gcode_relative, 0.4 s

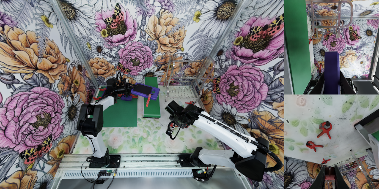R 219 -184 181, 35 -15 -92, 65 75 13, 18. L 453 99 275, 23 -97 -1, 0 -1 100, 22. Camera -65 58 796, 65 -1 -76, -1 -100 0

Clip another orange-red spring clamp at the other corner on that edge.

T1 G91 G1 X-5.0 Y45.3 Z6.3 A2.4 B-2.2 C4.5 S0.0
T2 G91 G1 X0.0 Y0.0 Z0.0 A0.0 B0.0 C0.0 S0.0
